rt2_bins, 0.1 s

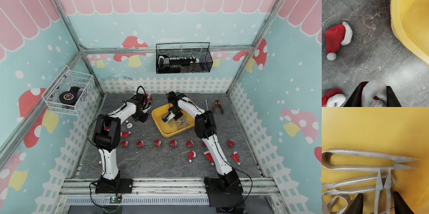R 465 -63 18, 9 3 -100, 80 60 9, 41. L 412 171 73, 22 -12 -97, -49 -87 0, 32. Camera -121 42 884, 63 0 -78, -1 -100 0

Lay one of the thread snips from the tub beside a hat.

0 128 128 127 128 128 128 147 128 128 128 128 128 128 180
